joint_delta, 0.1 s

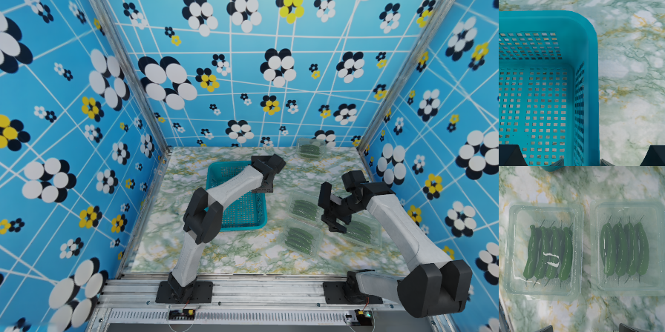R joints 6 73 62 -68 -22 -61, 217 -254 135, 14 39 -91, 94 -35 0, 73. L joints -42 122 108 -54 -23 -40, 375 19 100, 52 6 -85, 6 -100 -4, 40. Camera -123 60 875, 64 1 -77, 0 -100 -1

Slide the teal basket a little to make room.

R499500502502501500501 L500490480548501500465
